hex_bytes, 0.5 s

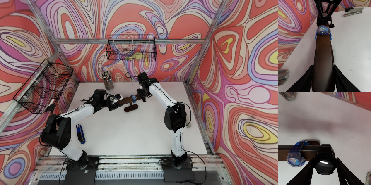R 25 729 570, -16 92 36, 93 3 35, 53. L -152 752 513, 71 55 44, 35 26 -90, 48. Camera 899, 0 78 63, 100 0 0

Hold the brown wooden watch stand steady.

7FE7A482981182D7FCDFE8008008007FF7FF7F58FE
